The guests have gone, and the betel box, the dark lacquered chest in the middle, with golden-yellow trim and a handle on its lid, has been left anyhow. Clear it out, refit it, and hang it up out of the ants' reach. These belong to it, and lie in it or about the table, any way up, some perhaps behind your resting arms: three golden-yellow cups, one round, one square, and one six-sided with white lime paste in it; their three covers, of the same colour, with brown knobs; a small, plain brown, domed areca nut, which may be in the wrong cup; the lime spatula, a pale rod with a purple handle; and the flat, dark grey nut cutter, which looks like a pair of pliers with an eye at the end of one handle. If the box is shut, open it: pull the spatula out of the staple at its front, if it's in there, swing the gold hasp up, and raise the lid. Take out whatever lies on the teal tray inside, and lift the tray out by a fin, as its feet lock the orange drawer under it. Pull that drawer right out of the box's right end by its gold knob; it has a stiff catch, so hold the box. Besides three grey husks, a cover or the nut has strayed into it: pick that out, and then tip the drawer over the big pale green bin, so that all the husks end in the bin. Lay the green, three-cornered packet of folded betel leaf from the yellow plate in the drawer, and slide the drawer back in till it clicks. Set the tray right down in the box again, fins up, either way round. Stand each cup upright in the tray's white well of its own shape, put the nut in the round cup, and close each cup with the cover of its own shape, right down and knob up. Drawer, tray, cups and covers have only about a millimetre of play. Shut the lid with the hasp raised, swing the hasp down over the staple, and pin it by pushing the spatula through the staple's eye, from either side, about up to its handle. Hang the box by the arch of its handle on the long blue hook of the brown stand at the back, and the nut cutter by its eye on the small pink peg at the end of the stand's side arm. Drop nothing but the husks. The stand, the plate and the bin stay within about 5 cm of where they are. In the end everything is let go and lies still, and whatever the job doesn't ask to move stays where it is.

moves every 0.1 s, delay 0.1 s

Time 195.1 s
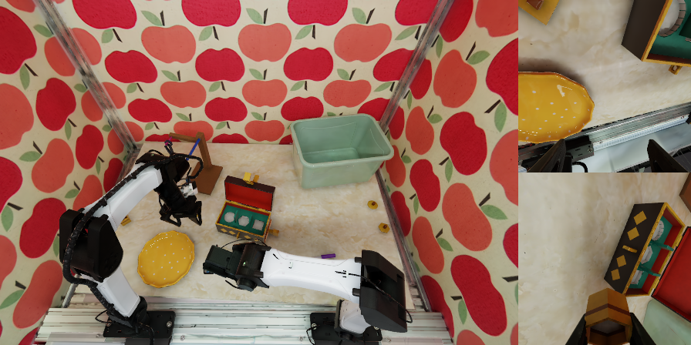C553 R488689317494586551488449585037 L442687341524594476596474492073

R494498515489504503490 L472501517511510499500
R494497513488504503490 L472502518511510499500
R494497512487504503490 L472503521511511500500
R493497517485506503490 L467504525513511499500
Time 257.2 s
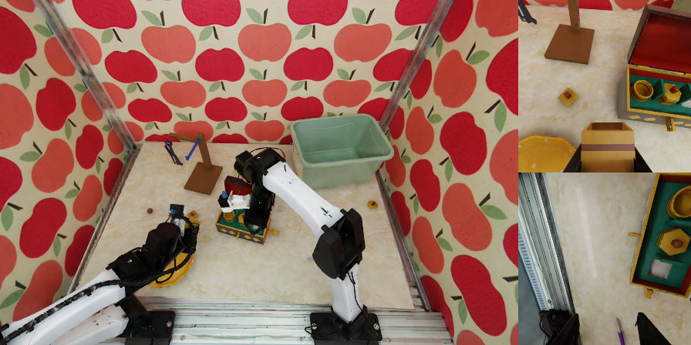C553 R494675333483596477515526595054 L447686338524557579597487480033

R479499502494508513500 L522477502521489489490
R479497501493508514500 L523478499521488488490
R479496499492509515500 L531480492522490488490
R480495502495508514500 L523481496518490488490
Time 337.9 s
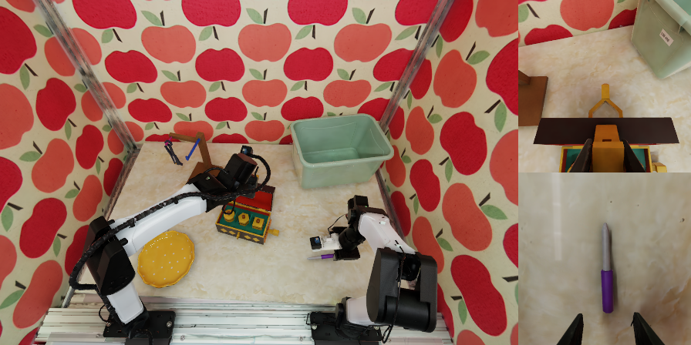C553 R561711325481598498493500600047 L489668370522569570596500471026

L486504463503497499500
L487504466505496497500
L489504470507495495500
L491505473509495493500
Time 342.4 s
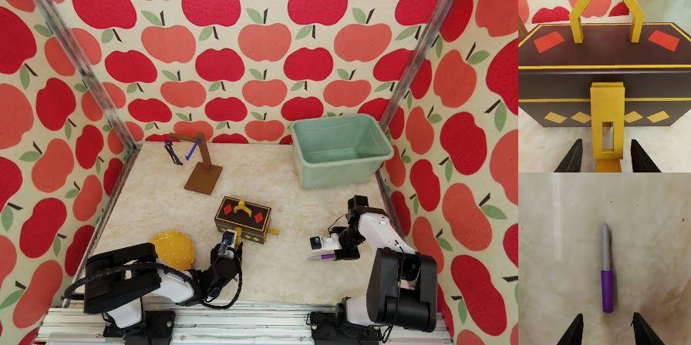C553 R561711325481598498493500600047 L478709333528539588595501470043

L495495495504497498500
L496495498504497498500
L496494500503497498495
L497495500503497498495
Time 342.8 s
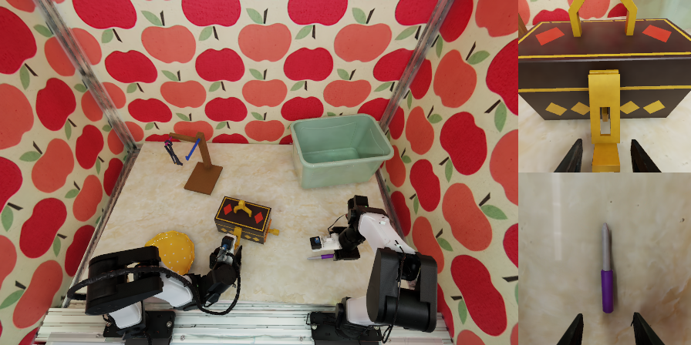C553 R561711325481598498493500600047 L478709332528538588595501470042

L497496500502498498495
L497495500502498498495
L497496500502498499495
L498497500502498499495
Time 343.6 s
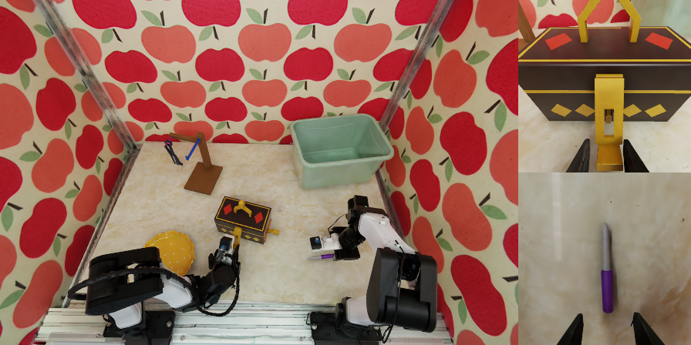C553 R561711325481598498493500600047 L477708332526535590596500472029

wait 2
L500500500500500500495
L500500500500500500495
L500500500500500500495
L500500500500500500495
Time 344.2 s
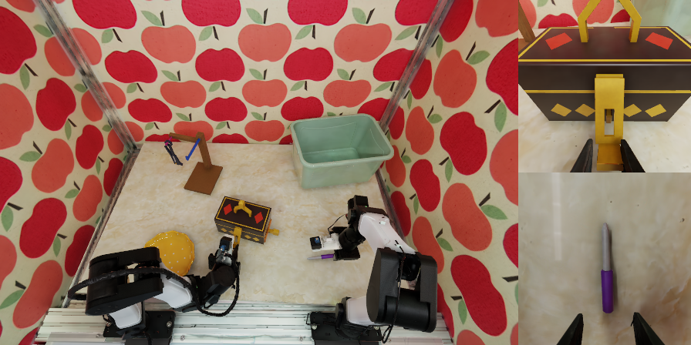C553 R561711325481598498493500600047 L477708332526535590596500472024

L500500500500500500495
L500500500500500501495
L499500500500500501495
L499500500500500501495
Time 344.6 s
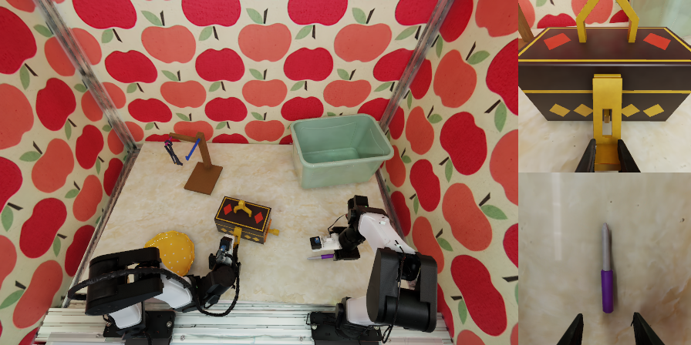C553 R561711325481598498493500600047 L478708332527535590596500471020

L499500500500500501495
L499500500500500501509
hold
hold
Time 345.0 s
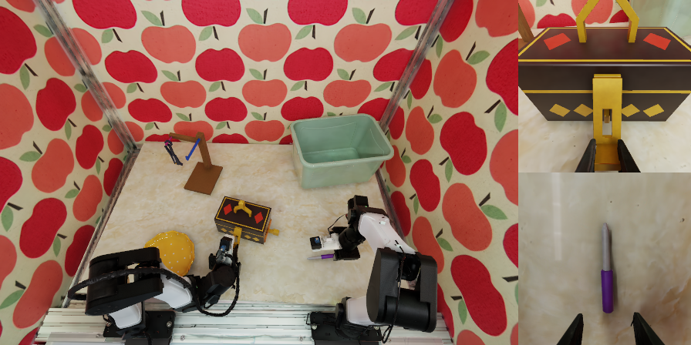C553 R561711325481598498493500600047 L478708332527535590596500471019

hold
L501512501495501504500
L502523503490503507500
L502523502490504507500
L504526504487504507500
L504527506486504507500
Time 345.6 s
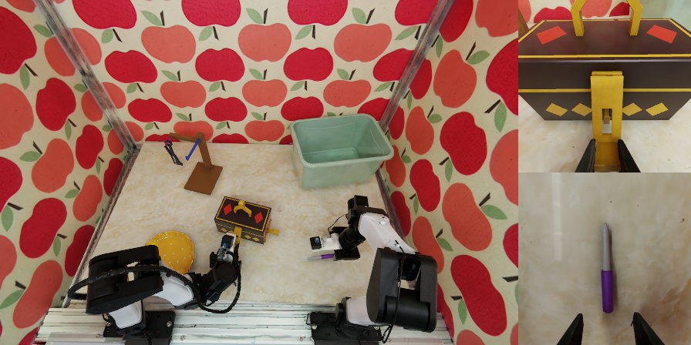C553 R561711325481598498493500600047 L478710333527540588596500471020

L504525505487503507500
L504522506488503506500
L504518507489502505500
L504517507490502504500
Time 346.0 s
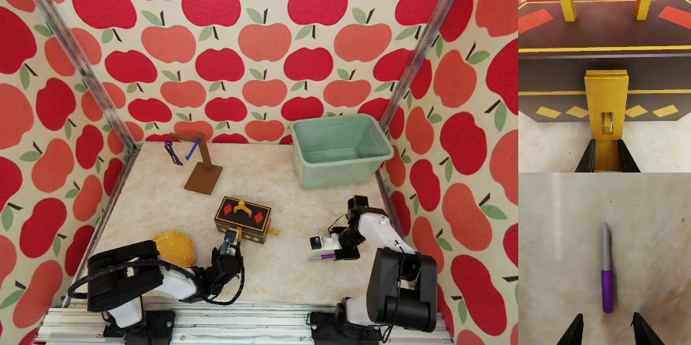C553 R561711325481598498493500600047 L479713336526548584595501470020

L505511510492500502500
L505505513495499500500
L504504511496499500500
L504503508
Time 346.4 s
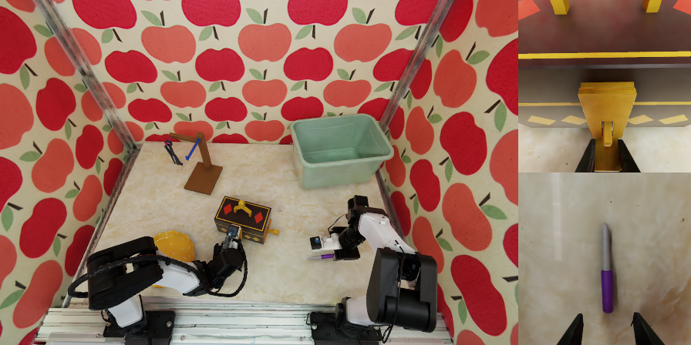C553 R561711325481598498493500600047 L479714339525553581596501471020

L503503506
L503503505
L503503505
L503503505
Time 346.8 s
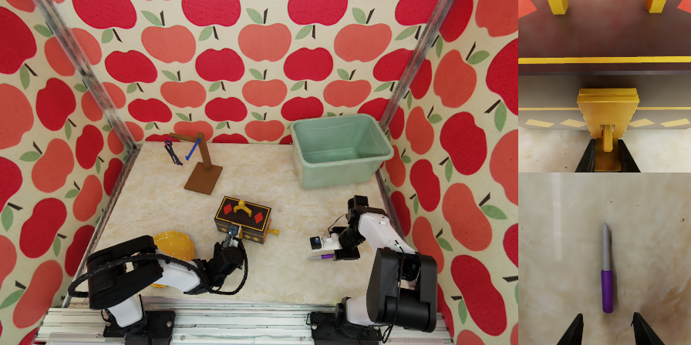C553 R561711325481598498493500600047 L480714339524553581596501471020

L503502504
L502502502
hold
hold
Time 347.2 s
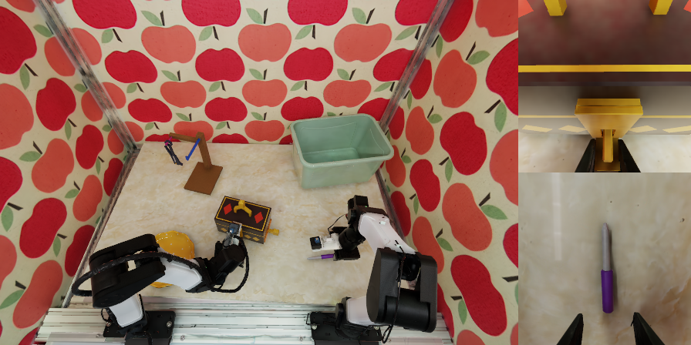C553 R561711325481598498493500600047 L480715340524554581596501472020

hold
hold
R500504504501499500500 L501501499500501499524
R501507508503498500500 L501501499500501499524
R499516507503498500500 L501499499500501499514
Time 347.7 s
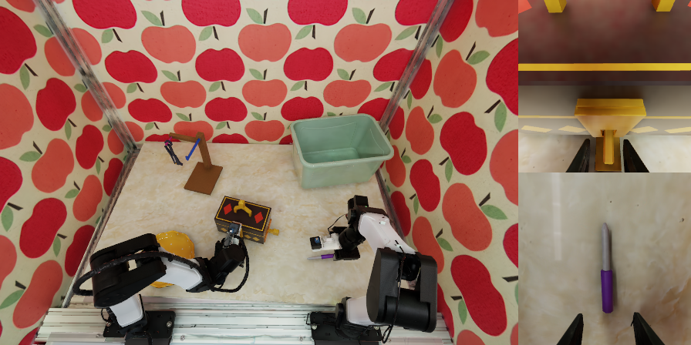C553 R561711325481598499493500600047 L480715341523554581596501472036

R497524504 L502497499
R495526498498498501500 L497494492500500500500
R495520498 L493492487500499501500
R496514499499499501500 L489490484500498502500
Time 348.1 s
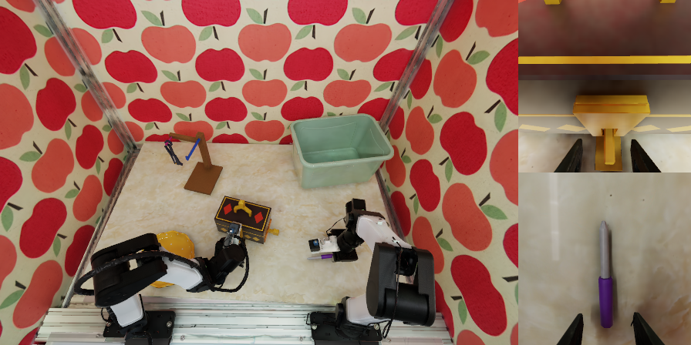C553 R561716325481598499492499600047 L480716340523555580596501472043

R496509499 L489491487501497502500
R497507499 L490492490502497502500
R497506499 L490493492502497502500
R497506498 L491491491502498502500
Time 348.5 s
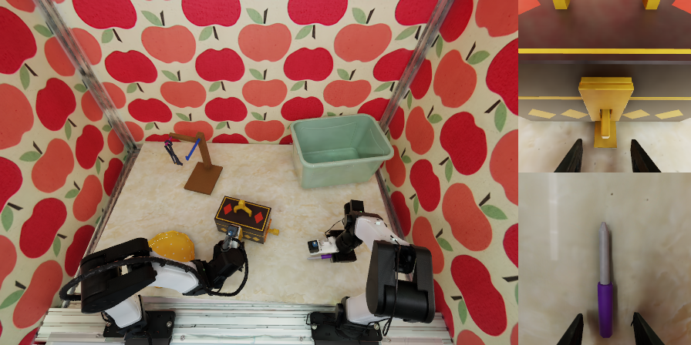C553 R560718326481598500491498600047 L479714336524556579596500471043

R497506498 L492489492
R497506497 L493489492502499500500
R498504498 L492491492
R498502499 L492492493
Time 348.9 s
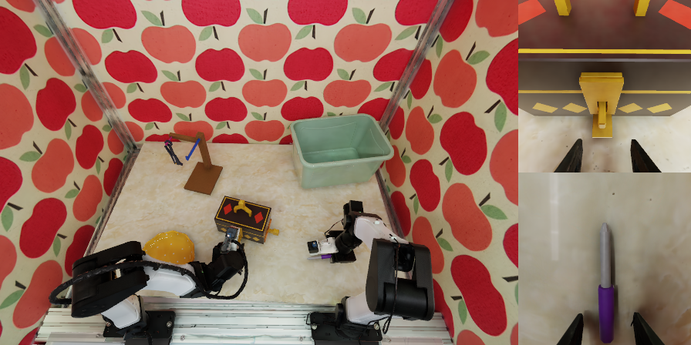C553 R560719325481598498491500600047 L479711334525555579596498471043

L492494495502498502500
L492495497503498502500
L492496498503498502500
L492496499503498502500
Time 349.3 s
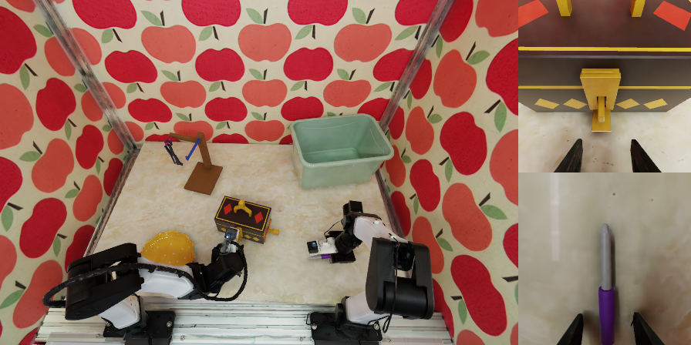C553 R560719325480598499491500600047 L479711333525556579596498470043

L493495499503498501500
L494495499503498501500
L495495500
L497497500
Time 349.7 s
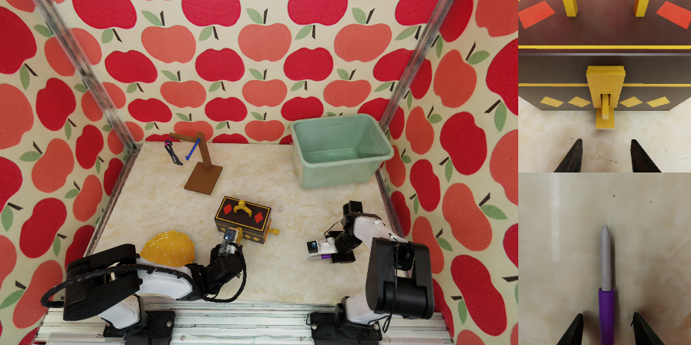C553 R560719325480598499491500600047 L478710333524555580596499471043

L497499500
hold
hold
hold
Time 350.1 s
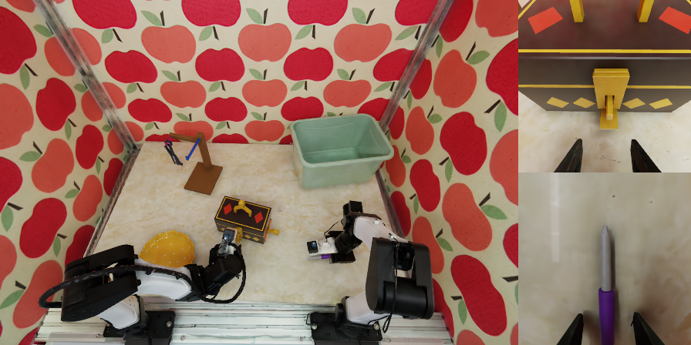C553 R560719325480598499491500600047 L477710333523554581596500472043

hold
R500500499499500500460 L498501498498506506460
R500500499499500500460 L496502496496511512460
R501490503501501500473 L494495496495516517478
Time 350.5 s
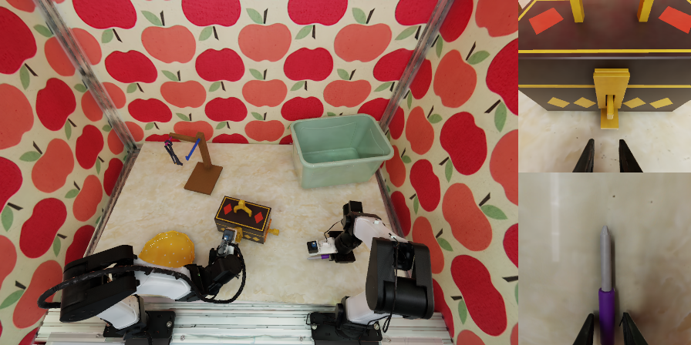C553 R560719325480598498491500600012 L477709332524554581595503470000

R501480506502502500489 L493492496495520520500
R496478508507504498489 L492489497495522522500
R492478513513506496489 L494487497494524522500
R479479511519507496490 L496487497494526523500
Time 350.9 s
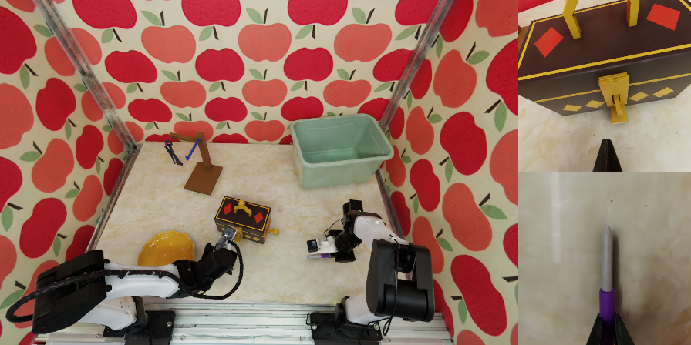C553 R558715326481598503493496600012 L472704332525561575588519456000

R471484507522508497490 L497484497494526522500
R466484507526509497490 L498484496494527522500
R466482513529511498490 L497484495493527522500
R480484518523511498490 L500490495494521516500
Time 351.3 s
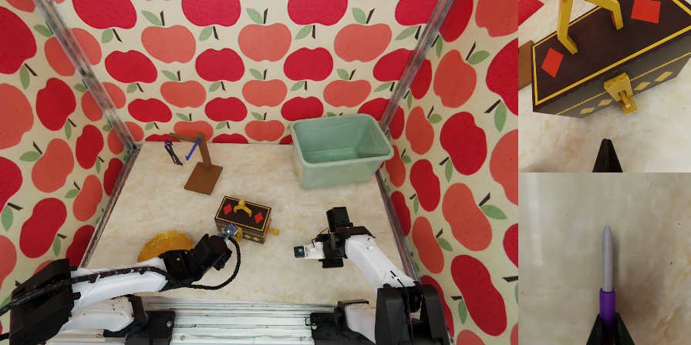C553 R547713323482597518492481598012 L470699333527568569574532440000

R480482522524513499490 L500489494494521515500
R477481524527514500490 L499487494494522516500
R480482520524511500490 L501487497496518511500
R477477523527513502490 L503483501497519511500
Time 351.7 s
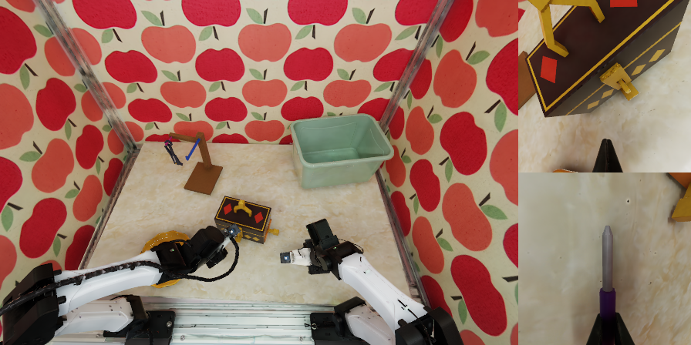C553 R537711322484593535494464593012 L467696332525575561557540428000

R474474527530516502490 L503485503497521512500
R477476523526512503490 L504487504497518509500
R475474524529514505490 L507489509497519510500
R475472527532517506490 L507494512497521513500
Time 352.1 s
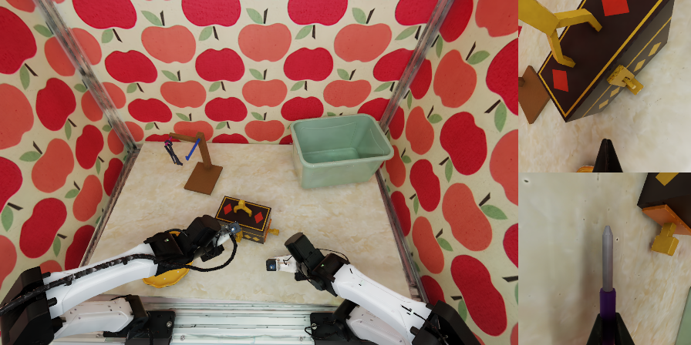C553 R529709324488584552497447585012 L466691334525579557539545420000

R463473523535515505490 L508497520496522515500
R462472524537516507490 L509499525497523516500
R464471527540518510490 L510502529497522516500
R463468527541518513490 L511503531497521516500
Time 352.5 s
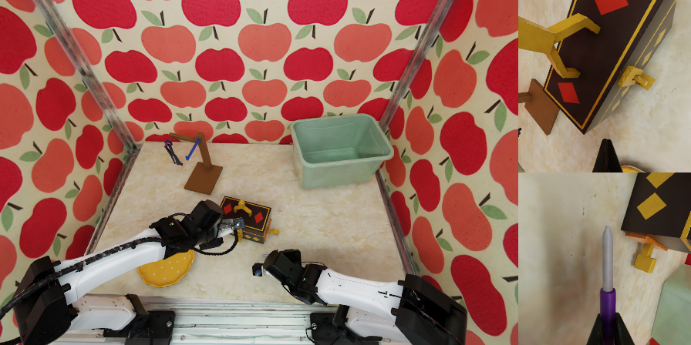C553 R519710323493573568493432573012 L466690341521583552520548415000

R463468526542517514490 L512501529498517511500
R462468524542517516490 L513499525499514507500
R461467523537514518490 L511499514499510503500
R461465522532511519490 L510499508499507500500
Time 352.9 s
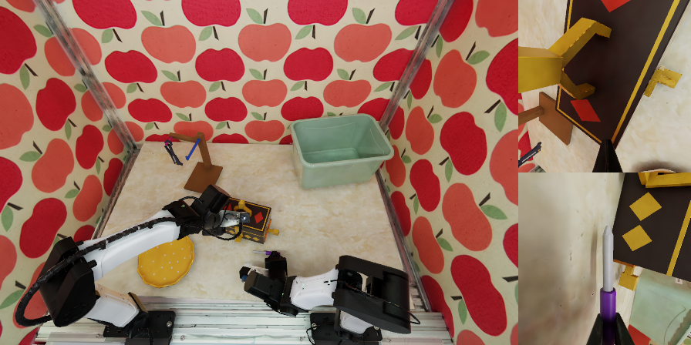C553 R510713326499551586493414550012 L468691349516586549502549413000

R467463520526509520490 L508500503498505499500
R475469519520508516490 L508500503498503498500
R483475517516507513490 L508500503498503497500
R487479516513506510490 L508500503498502497500
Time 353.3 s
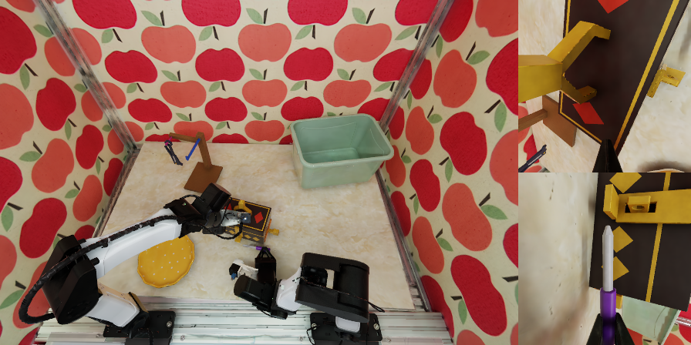C553 R502711330498535594501406535012 L468691350516586549498550413000

R490481515511505509490 L507499503498502497500
R494481514510506508490 L505499503
R498481515509507507490 L503499501
R501482515508507505490
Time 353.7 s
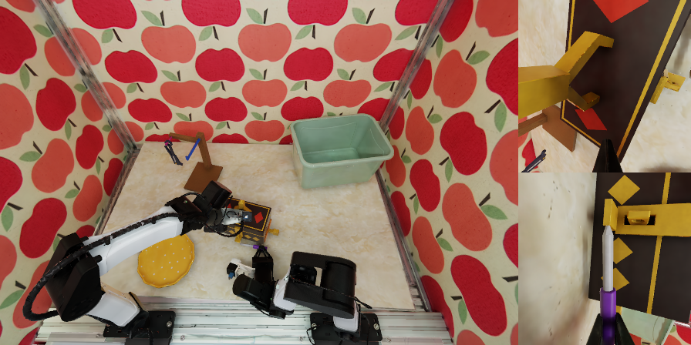C553 R500712331497532595501405532012 L470691351518586547498548413000

R501483514508507505490
R500483512508507506490
R498483509507506506490
R498481509507506507490
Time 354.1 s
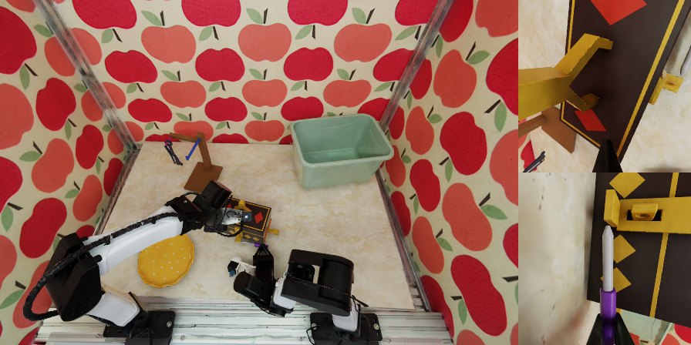C553 R501713333499532595499405532012 L470691351519586547498548412000

R498481509508506507490
R498481509508506507490
R498481509508506507490
R498483508507506507490
R499487505505504505490
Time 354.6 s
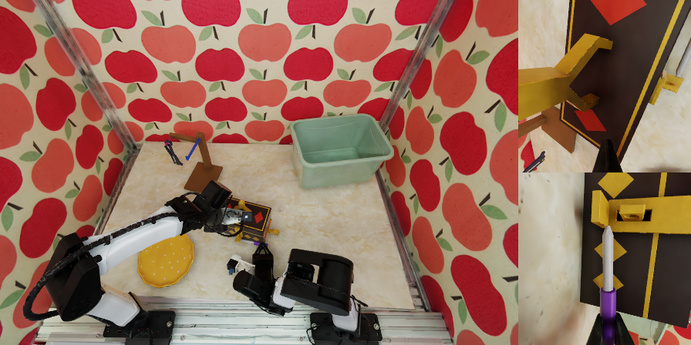C553 R501710334500528596504404528012 L470691351519586547498548412000

R500493502503502503490
R501497501
hold
hold
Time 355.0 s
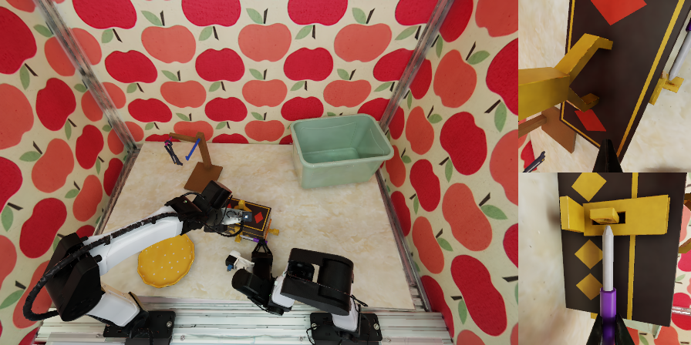C553 R500708335502525597507403525012 L470691351519586547498548412000

R501502499
R501502499
R501502499
R501502499
R501502499
R501502499
R501502499
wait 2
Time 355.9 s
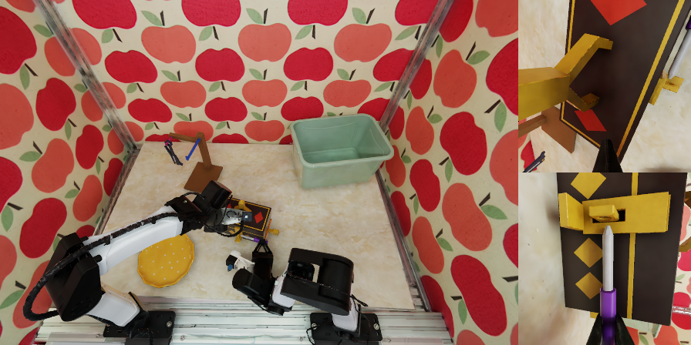C553 R501708335502525597507403525012 L470691351519586547498548412000

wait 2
L502505501501500500500
L504508502502500499500
L504510502
L500513500
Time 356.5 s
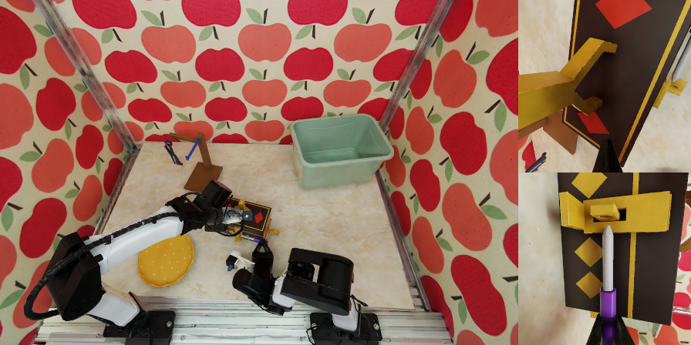C553 R501708335502525597507403525012 L471691352520585548498549413000

L497516498
L496517497498500502500
L496514497
L496513496
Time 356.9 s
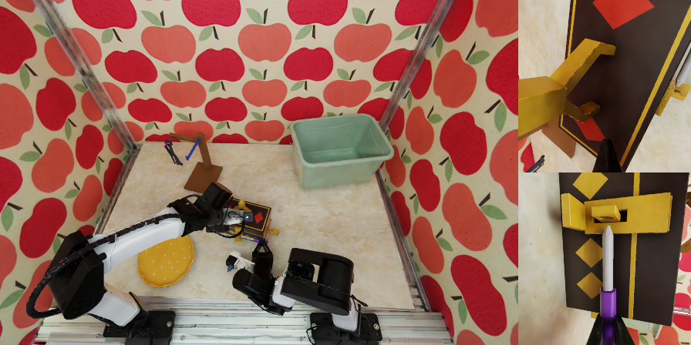C553 R501708335501525597507403525012 L471693352520585548498550413000

L496512495
L496512495
L496510496
L497508496
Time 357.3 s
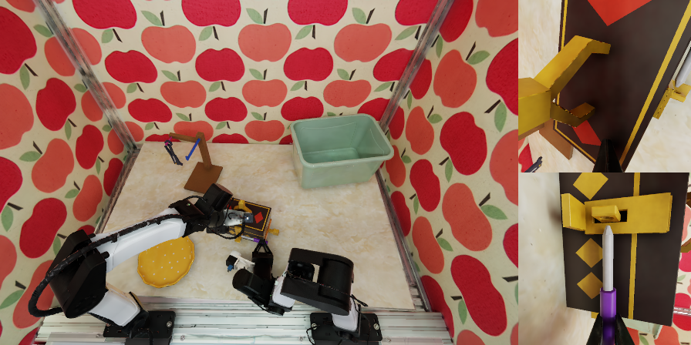C553 R501708335501525597507403525012 L471694352520585548498549413000

L496508496
L496508496
L496509496
L496508495
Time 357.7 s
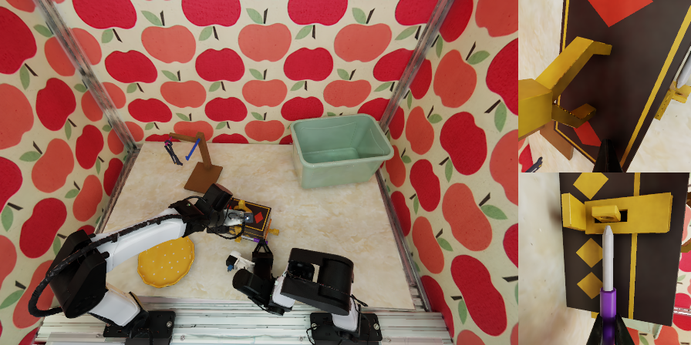C553 R501708335501525597507403525012 L471694352520585549499550413000

L496508495498500502500
L495508495498500503500
L495508495497500503500
L495507495497500503500
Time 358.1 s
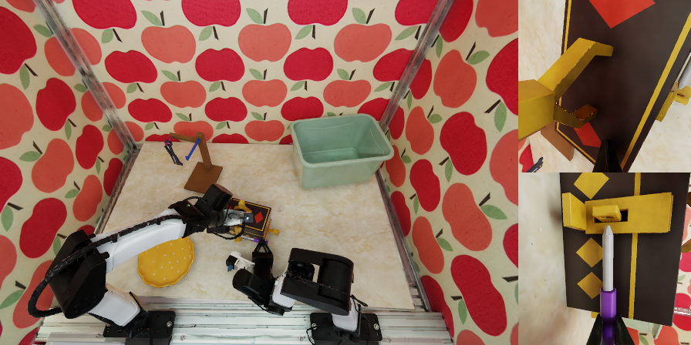C553 R501708335502525597506403525012 L471694352521585549499551414000

L495507495497500503500
L495507495497500503500
R498499499 L495507495497500503500
R497499498 L495507495497500503500
R497499499 L495507495498500503500
R498498500 L495507495498500503500
R497497500 L495507496498499502500
R497497501 L496507496497500502500
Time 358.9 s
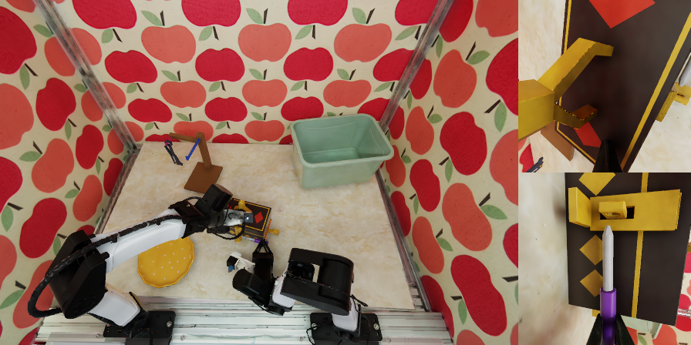C553 R501709335502526597504404526012 L471694352521584549499551414000

R497497500 L496507496497500502500
R497496501 L496507495497500503500
R497496501 L496507495497500503500
R497497501 L496507495497500502500
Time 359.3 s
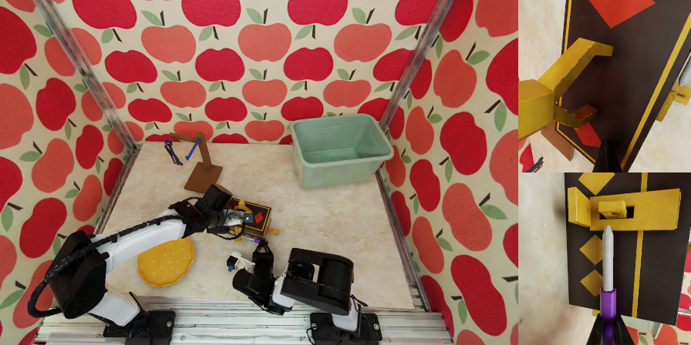C553 R501709335502526597506404526012 L471694352521584549499551414000

R498497500 L496507495497500503500
R499498500 L496507495497500503500
L496507495497500502500
L495507496497500503500
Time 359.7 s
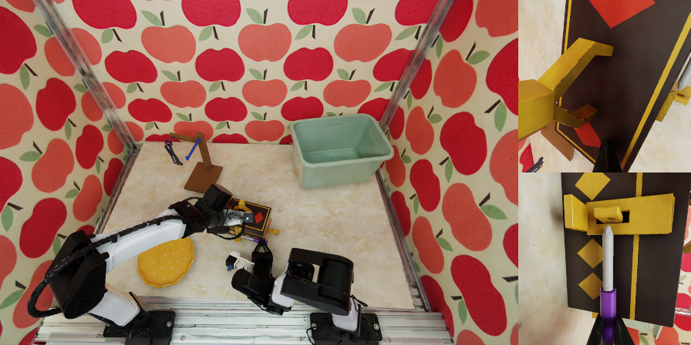C553 R500709335502526597507404526012 L471694352521584549499551414000

L496507495497500503500
R500498499500499500490 L496507495497500503500
R499498498 L496507495497500502500
R499499498 L496507496497500502500
L496507495497500503500
L496507495497500503500
L496507495497500503500
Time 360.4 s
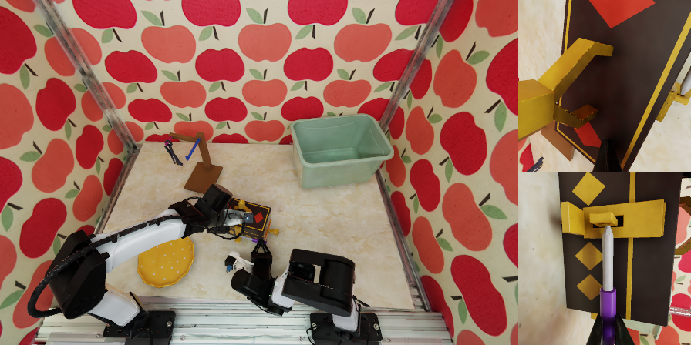C553 R500708335501525597507404525012 L471694352521584549499551414000

R501502500 L496507496497500502500
L496507496497500503500
L496507495497500503500
L496507495497500502500
L496507495497500502500
L496507495497500503500
L496507495497500503500
L496507495497500503500
L496507496497500503500
R502502500 L495507496497500503500
R503502500 L495507496497500502500
R503502500 L496507495497500502500
R503502499 L496507495497500503500
R502502499 L497507495497500503500
R502502499 L496507495497500502500
L496507495497500503500
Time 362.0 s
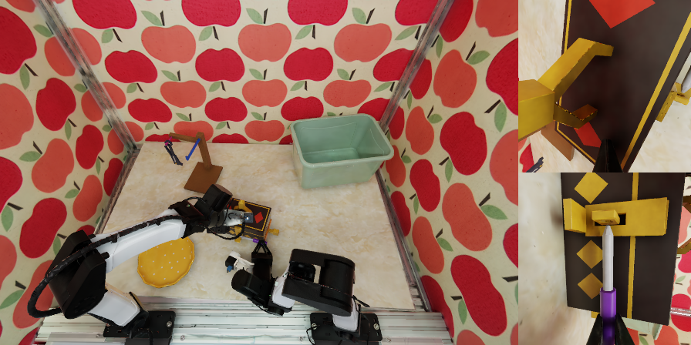C553 R500708334501526597506404525012 L471694352521584549499551414000

L496507495497500503500
L496507495497500502500
L495507496497500502500
L496507495497500503500
L496507495497500503500
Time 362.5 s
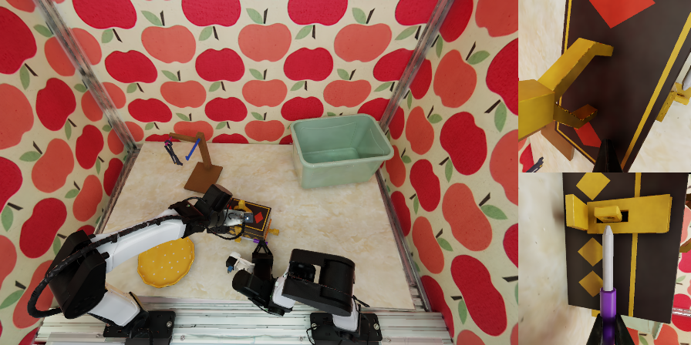C553 R500708334501526597506404526012 L471694352521584549499551414000

L496507495497500503500
L495507496497500502500
L496507495497500502500
R498501501 L496507495497500503500
R497501501 L497507495497500503500
R495501502 L496507495497500503500
R492501502500500501490 L496507496497500502500
R490501503 L495507496497500502500
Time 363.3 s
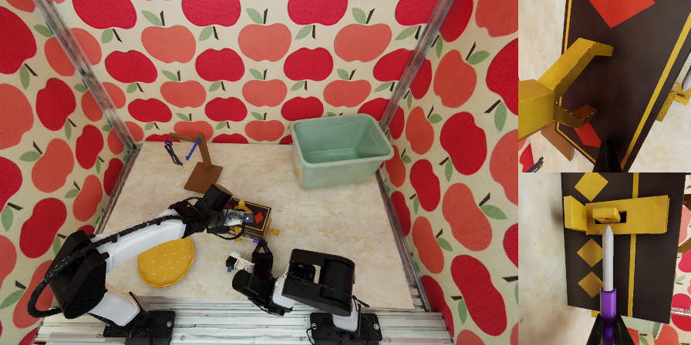C553 R500708334501526597507404525012 L471694352521584549499551414000

R488500504 L496507495497500503500
R489500504 L497507495497500503500
R490500504 L497507495497500503500
R492501503 L495507496497500503500
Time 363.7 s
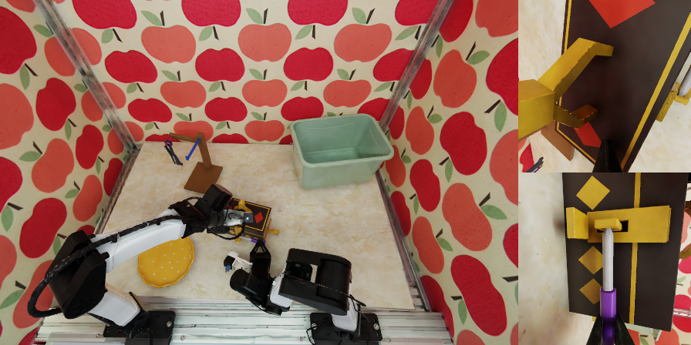C553 R498709335501525597507403525012 L471694352521584549499551414000

R493500502 L495507496497500502500
R493500501 L496507496497500502500
R494500501 L496507495497500503500
R494500502 L497507494497500502500
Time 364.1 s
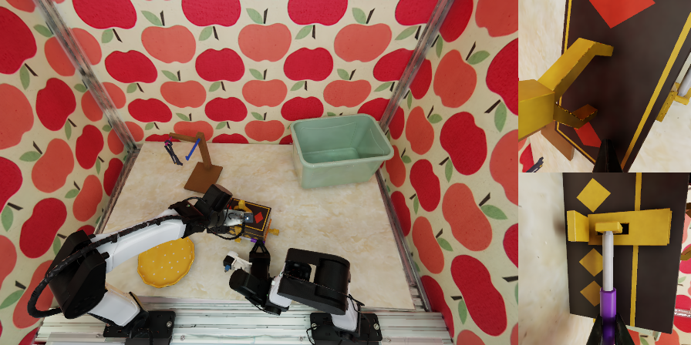C553 R498709335501525597507403525012 L471694352521584549499551414000

R495500502 L496507495497500502500
R496500501 L496507495497500503500
R498500500 L496507495497500503500
L496507495497500503500
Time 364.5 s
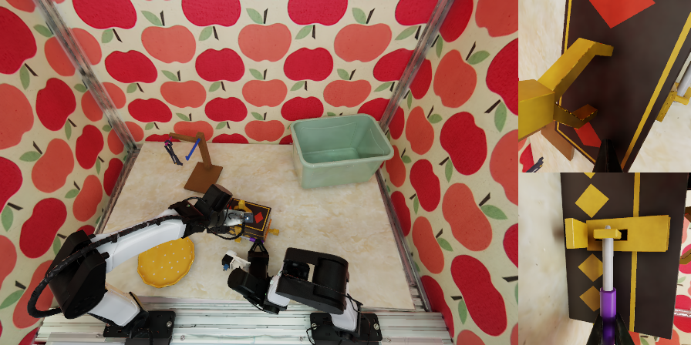C553 R497709336501525597508403525012 L471694352521584549499551414000

L496507496497500502500
L496507496497500502500
L496507495497500503500
L496507495497500503500
R498501500 L496507495497500503500
R497502500500500498490 L496507496497500502500
R493502501 L496507495497500502500
R490502503 L496507495497500503500
R488502503500501499490 L496507495497500503500
